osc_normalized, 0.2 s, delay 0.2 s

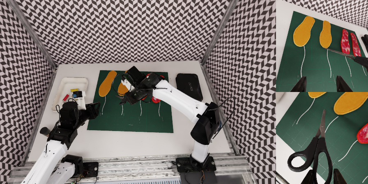R 304 23 187, 23 35 -91, 59 -79 -16, 29. L 285 212 174, 80 -36 -49, -14 -89 43, 46. Camera -94 8 877, 54 -3 -84, -5 -100 1

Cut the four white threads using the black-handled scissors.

[0.014, 0.109, 0.015, 0.009, 0.037, 0.051, 1.00, -0.059, -0.067, 0.043, -0.069, 0.068, -0.055, 0.03]
